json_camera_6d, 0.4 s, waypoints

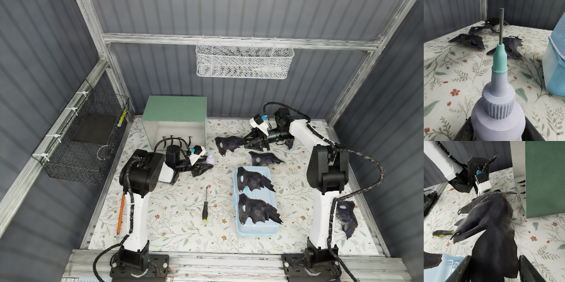R 150 6 893, -94 25 23, 4 -61 79, 46. L -14 101 979, 93 -9 36, 31 71 -64, 43. Camera 877, 1 -62 -78
{"right": {"position": [0.150, 0.006, 0.893], "rotation": [-0.338, -0.755, -0.562, 0.035, -0.607, 0.794], "gripper": 0.046}, "left": {"position": [-0.014, 0.101, 0.979], "rotation": [0.195, -0.703, -0.684, 0.312, 0.706, -0.636], "gripper": 0.043}}

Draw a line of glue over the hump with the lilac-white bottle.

{"right": {"position": [0.147, 0.001, 0.881], "rotation": [-0.277, -0.766, -0.580, 0.004, -0.605, 0.796], "gripper": 0.035}, "left": {"position": [-0.012, 0.096, 0.979], "rotation": [0.198, -0.666, -0.720, 0.347, 0.734, -0.584], "gripper": 0.038}}
